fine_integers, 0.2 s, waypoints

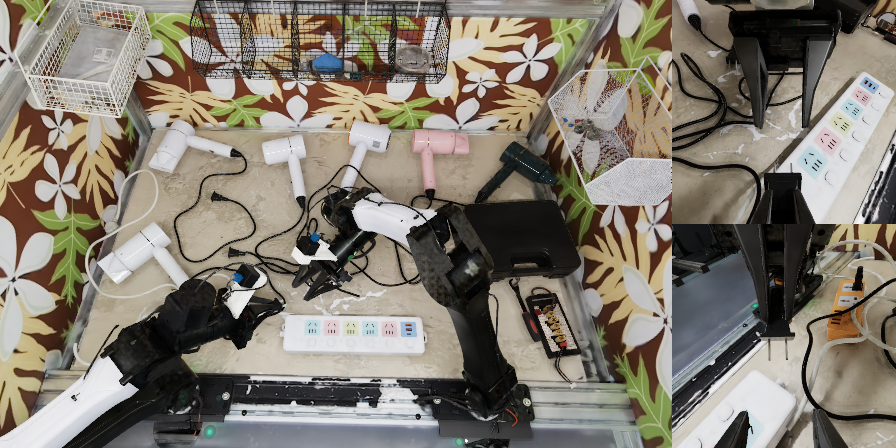R 197 61 107, -65 68 -34, 76 62 -21, 41. L 147 126 136, 47 -69 -55, -74 -65 19, 15. Camera -119 -17 898, 52 2 -86, 2 -100 -1
19707,6095,10683,-9599,-16784,-3911,4098,14745,12600,13648,22131,-8716,10534,1522

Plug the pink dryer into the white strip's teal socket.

21164,3350,12440,-11519,-16266,-5210,4220,14626,11226,14407,23349,-8100,9730,0
